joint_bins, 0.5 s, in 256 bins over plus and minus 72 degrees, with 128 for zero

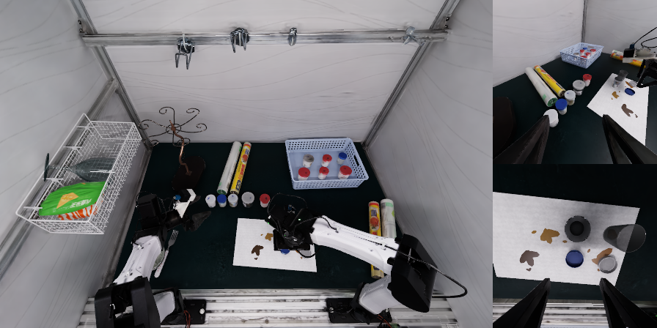R joints 52 91 65 -58 8 52, 198 -84 86, 17 0 -99, 0 -100 0, 68. L joints 14 70 32 1 64 33, 307 224 169, 55 -79 -26, -82 -58 0, 75. Camera -83 62 905, 62 0 -78, -1 -100 -1

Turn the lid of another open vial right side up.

128 132 117 143 128 128 188 128 128 128 128 128 128 206
